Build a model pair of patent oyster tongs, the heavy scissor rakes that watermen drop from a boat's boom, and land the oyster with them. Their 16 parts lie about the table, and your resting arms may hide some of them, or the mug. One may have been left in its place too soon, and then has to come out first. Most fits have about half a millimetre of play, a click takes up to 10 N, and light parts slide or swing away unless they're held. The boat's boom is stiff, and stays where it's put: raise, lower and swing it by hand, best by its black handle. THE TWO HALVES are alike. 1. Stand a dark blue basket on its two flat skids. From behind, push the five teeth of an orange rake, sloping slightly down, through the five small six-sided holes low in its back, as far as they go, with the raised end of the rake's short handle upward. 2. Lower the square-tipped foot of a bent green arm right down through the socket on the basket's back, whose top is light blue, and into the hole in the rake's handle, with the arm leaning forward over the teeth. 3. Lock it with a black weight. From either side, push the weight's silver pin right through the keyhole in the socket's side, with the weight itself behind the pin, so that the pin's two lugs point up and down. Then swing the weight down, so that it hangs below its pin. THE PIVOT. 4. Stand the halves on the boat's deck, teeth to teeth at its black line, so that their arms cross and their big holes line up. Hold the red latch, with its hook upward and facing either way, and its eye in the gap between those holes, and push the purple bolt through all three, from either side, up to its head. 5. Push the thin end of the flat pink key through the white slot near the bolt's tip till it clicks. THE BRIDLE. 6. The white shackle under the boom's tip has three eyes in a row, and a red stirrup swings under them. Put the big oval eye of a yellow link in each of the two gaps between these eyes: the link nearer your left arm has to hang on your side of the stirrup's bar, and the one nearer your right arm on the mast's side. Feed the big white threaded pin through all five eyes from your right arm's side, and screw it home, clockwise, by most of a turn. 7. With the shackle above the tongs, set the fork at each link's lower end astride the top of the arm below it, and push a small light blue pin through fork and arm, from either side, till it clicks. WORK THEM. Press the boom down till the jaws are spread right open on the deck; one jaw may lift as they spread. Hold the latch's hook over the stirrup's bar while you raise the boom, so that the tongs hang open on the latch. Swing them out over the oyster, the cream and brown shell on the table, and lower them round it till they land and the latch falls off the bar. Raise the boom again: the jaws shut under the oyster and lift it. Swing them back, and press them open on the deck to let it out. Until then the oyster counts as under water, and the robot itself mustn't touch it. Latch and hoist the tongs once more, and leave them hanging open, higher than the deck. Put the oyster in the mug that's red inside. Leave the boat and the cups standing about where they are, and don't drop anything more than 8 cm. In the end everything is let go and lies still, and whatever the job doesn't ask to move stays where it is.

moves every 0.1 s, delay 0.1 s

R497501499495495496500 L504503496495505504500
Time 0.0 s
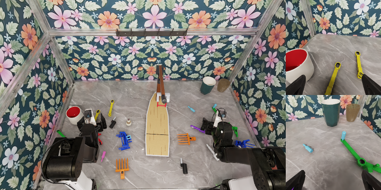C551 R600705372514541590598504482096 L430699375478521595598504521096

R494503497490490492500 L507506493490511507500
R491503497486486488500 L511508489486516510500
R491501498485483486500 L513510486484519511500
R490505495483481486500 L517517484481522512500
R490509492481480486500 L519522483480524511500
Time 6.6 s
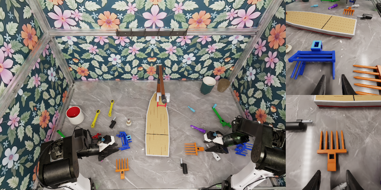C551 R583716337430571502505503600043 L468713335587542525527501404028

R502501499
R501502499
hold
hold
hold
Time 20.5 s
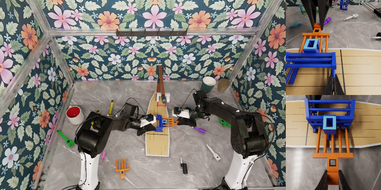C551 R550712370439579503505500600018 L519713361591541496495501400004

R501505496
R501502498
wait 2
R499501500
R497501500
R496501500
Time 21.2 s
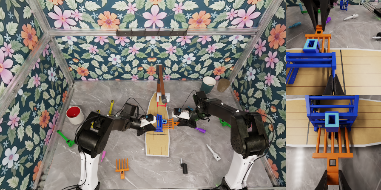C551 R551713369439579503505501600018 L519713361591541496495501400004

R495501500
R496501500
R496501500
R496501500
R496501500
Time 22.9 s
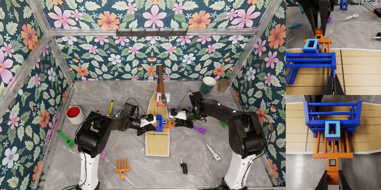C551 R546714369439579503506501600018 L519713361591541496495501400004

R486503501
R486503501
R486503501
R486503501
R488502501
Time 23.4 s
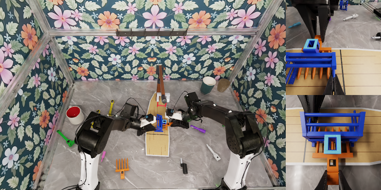C551 R541715370439579503505500600018 L519713361591541495495501400004

R490502501
R491502501
R491502501
R490502501
R492502501
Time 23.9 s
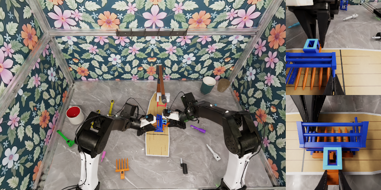C551 R537716370438579503506501600018 L519713361591541495494501400004

R495501501
R498501501
R498501501
R498501501
R498501501
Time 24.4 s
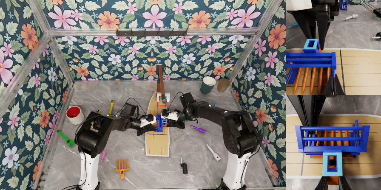C551 R536716370438579503506501600018 L519713361591541495494501400004

hold
hold
hold
hold
R499501500500500500514
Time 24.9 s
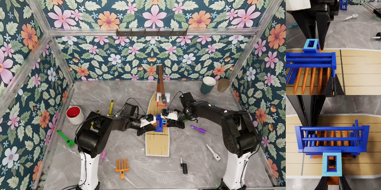C551 R536716370439579502506502600018 L519713361591541495495501400004

R499501500500500500510
R499501500500500500507
R503496503
R504493504
R504493503
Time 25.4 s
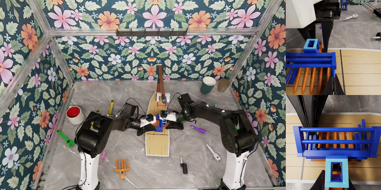C551 R534718369440580500504503600028 L519713361591541495495501400004

R502493503
R502494502
R509483502
R516472501
R517468500
R513468500502499501500
R512478499501500500500
R513489499499502499500
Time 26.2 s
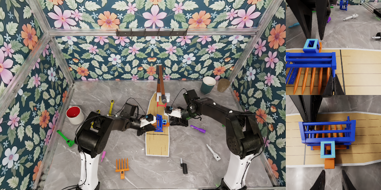C551 R540711371440580504509502600027 L519713361591541495495501400004

R525496504496508496500
R534497510495513494500
R531497510496512493500
R534498511495514492500
R536500510494515491500
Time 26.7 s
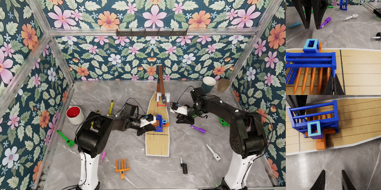C551 R550710374445583507521506598027 L519713361591541495495501400004

R531501508494514492500
R536503510494516491500
R539505509492517491500
R533505507493514492500
R537507508492516491500
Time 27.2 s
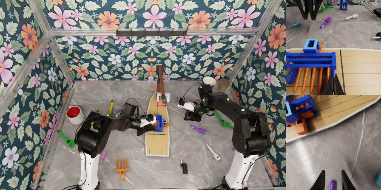C551 R564709379454588513540508591027 L519713361591541495495501400004

R539512506490517491500
R533513504491514492500
R538513505491516491509
R540512505490517491509
R534510504491514492506
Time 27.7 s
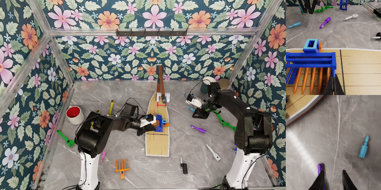C551 R577710383464592515558509581033 L519713361591541495495501400004

R538510504491516492500
R540512502490517491500
R534511501491515492500
R537511502491516492500
R540511501490517491500
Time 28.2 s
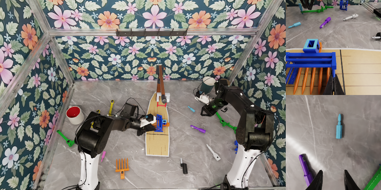C551 R591710387475595516573509567036 L519713361591541495495501400004

R535510501491515493500
R537511500491516492500
R535511497490515493500
R533511498491515493500
R524510497492511494500
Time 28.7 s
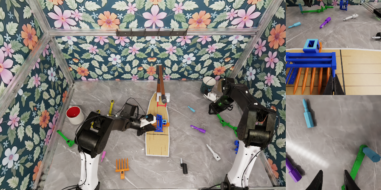C551 R606711389486598513587506549036 L519713361591541495495501400004

R520510495492509495500
R517509496493507495500
R518509497493507496500
R518510496494507496500
R516510496494506496500
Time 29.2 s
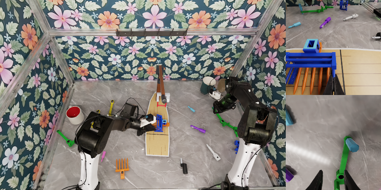C551 R612712390491599511592504540036 L519713361591541495495501400004

R513510496494505497500
R512509497494505497500
R512509497495505497500
R511509496495504497500
R508509496495503498500
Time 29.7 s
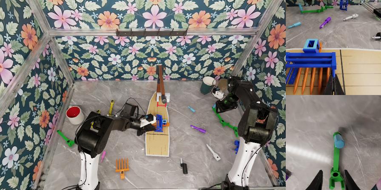C551 R617712390495600509595502533036 L519713361591541495495501400004

R506509497495501498500
R504510497496501498500
R503510496496500499500
R502510496496500499500
R502510496496500499500
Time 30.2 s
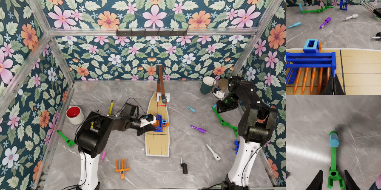C551 R619712390496600508595501531036 L519713361591541495495501400004

R502508496496500499500
R502505497
hold
hold
hold
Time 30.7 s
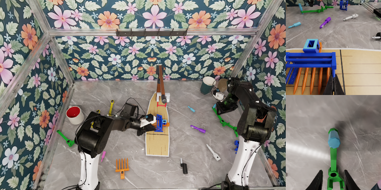C551 R619715389497600504595502531036 L519713361591541495495501400004

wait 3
L500491500
L500482500
L499478500499498502497
L497474500499496504497
L494473499498491508497
L492473499498486511497
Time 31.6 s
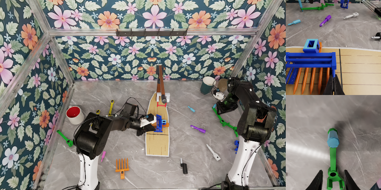C551 R619714389497600504595502531036 L518712360589546497497498400004

L491473498498482512497
L492474498498480512497
L493474501500478511497
L495474502501477510497
L496474504502475509497
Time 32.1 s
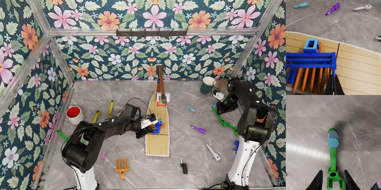C551 R619714389497600504595502531036 L515709356577563511519494402004

L498474506503473507497
L499474508505472505497
L501474510506471503497
L503473513507470501497
L505472516509470500497
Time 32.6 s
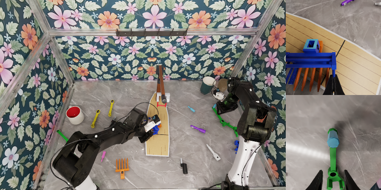C551 R619714389497600504595502531036 L514708354562573529544498410004

L506472519510469498497
L507472522512469496497
L509471526513468493497
L512472530515469491497
L518472534516470489497
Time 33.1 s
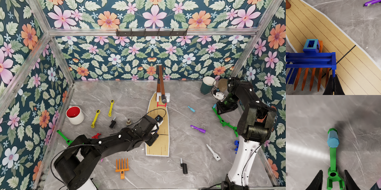C551 R619714389497600504595502531036 L515708354540576551572508431004

L522472537517470487497
L525473541518470486497
L525474542519471485497
L526476545519472483497
L526477545519474482497
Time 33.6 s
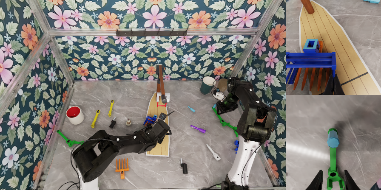C551 R619714389497600504595502531036 L522710363522566572590514460004

L526479545518476482497
L524481541517480483497
L518480531514486486497
L515482526512489487497
L515483523510491489497
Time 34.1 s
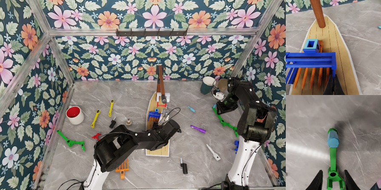C551 R619714389497600504595502531036 L528712375509553585598509484004

L516484522509492489497
L514487517508495491497
L511490513506497492497
L510492511505498493497
L510495510504499493497
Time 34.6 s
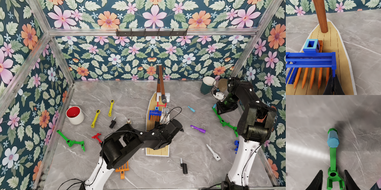C551 R619714389497600504595502531036 L530713380503546589600505494004

L510497508503500494497
L509500507502501495497
L509501506501501496497
L508501505500502497497
L508500504500502497497
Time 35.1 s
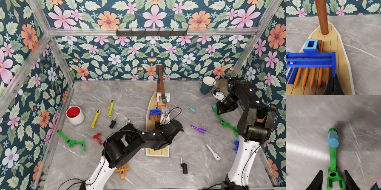C551 R619714389497600504595502531036 L530713381502542591600502496004

L508500503499503498497
L508500503499503498497
L508500503499503498497
L507500503499503498497
L506500502499502498497
L505500501499502498497
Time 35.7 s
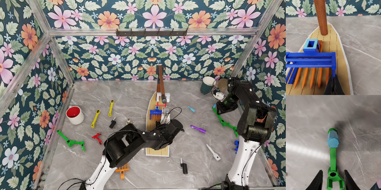C551 R619714389497600504595502531036 L531713382503542591600501496004

L505500500
L503500500
L503500499
L502500500
L502500500
L502500500
L502500499
hold
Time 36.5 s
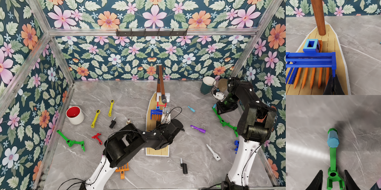C551 R619714389497600504595502531036 L532713382504542591600501495004

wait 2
R502503494 L500500500500501500514
R504506488500500501500 L501500500500501499514
R503511488 L499500500500500500511
R503509492 L495494502503497501500
R501507501504499500500 L492486490504496501500
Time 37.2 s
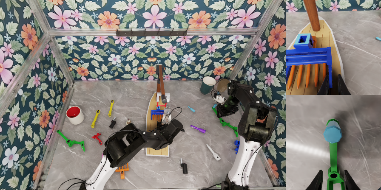C551 R620719385496600500596504529036 L534716381509546589600499490016

R499510504504499500500 L491480477504496501500
R499511503504499500500 L489477471503495501500
R499512503503499500500 L493468472504496499500
R499508502 L492467483505497499500
R499505502 L487469492505497500500
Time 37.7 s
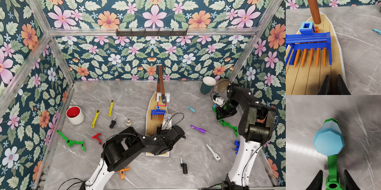C551 R620723386496600503596503529036 L534716372509548587599501489016

R499504500 L478471500503501502500
R498504498 L472471503501505504500
R498504497 L466468505499512507500
R498504497 L464465508498517508500
R498502498 L466465506499522509500
